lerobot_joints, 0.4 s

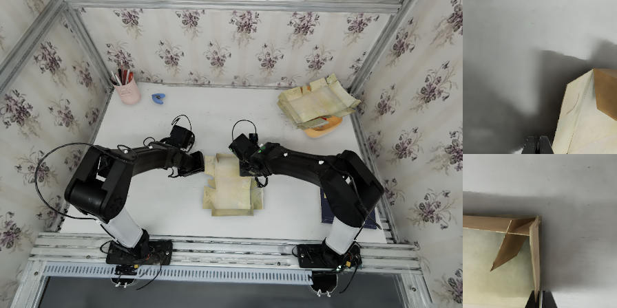R joints 45 106 65 -34 16 42, 296 -61 38, 40 0 -92, 3 -100 1, 2. L joints -21 98 47 -17 21 -34, 301 125 17, 21 -46 -86, 11 -87 48, 0. Camera -118 15 832, 51 0 -86, 2 -100 1
{"right_j1.pos": 44.9, "right_j2.pos": 105.8, "right_j3.pos": 65.4, "right_j4.pos": -34.5, "right_j5.pos": 16.0, "right_j6.pos": 41.9, "right_grip.pos": 2, "left_j1.pos": -20.8, "left_j2.pos": 97.9, "left_j3.pos": 47.4, "left_j4.pos": -17.2, "left_j5.pos": 21.5, "left_j6.pos": -34.2, "left_grip.pos": 0}

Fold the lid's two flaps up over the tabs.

{"right_j1.pos": 44.9, "right_j2.pos": 105.8, "right_j3.pos": 65.4, "right_j4.pos": -34.5, "right_j5.pos": 16.0, "right_j6.pos": 41.8, "right_grip.pos": 1, "left_j1.pos": -24.0, "left_j2.pos": 96.3, "left_j3.pos": 50.3, "left_j4.pos": -19.9, "left_j5.pos": 19.8, "left_j6.pos": -38.2, "left_grip.pos": 0}
